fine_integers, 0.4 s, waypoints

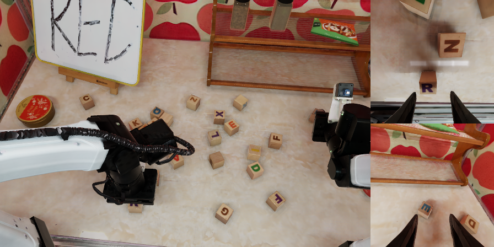R 390 -340 88, 90 -18 -39, -13 -98 16, 51. L 140 127 54, 1 -2 -100, 1 -100 2, 50. Camera -119 4 712, 58 4 -81, 7 -100 1
38994,-33996,8819,24663,-287,15985,5106,14019,12747,5431,31253,221,194,4974

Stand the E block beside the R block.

39540,-33998,8470,25813,-1289,14696,5029,15468,16890,10173,31484,162,-95,4974
